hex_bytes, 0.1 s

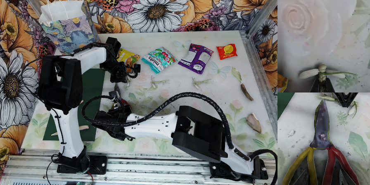R -127 686 267, -11 69 72, 97 -7 23, 44. L -115 687 421, 31 95 0, 0 0 -100, 10. Camera 702, -6 89 45, 100 6 0

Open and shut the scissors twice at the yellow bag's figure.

8048028058067FB7F27F8800800800800800800E98
